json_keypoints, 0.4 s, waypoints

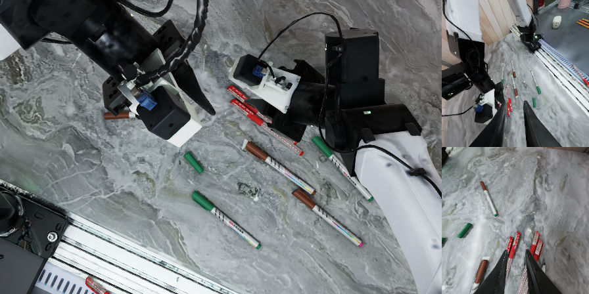R 331 13 79, 4 71 -70, 100 2 7, 27. L 230 59 260, -19 -77 -62, -87 42 -25, 26. Camera 145 -10 746, 13 6 -99, 41 -91 0
{"right": {"points": [326.0, -72.3, 163.0, 307.4, 12.7, 77.1, 354.5, 13.5, 80.6]}, "left": {"points": [252.5, 151.0, 333.8, 210.1, 68.7, 254.0, 250.2, 49.6, 265.7]}}

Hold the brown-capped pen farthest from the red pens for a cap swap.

{"right": {"points": [311.7, 6.3, 157.6, 259.4, 78.1, 72.1, 312.9, 95.8, 72.9]}, "left": {"points": [252.1, 150.4, 334.0, 208.8, 68.0, 254.6, 249.8, 48.4, 266.6]}}
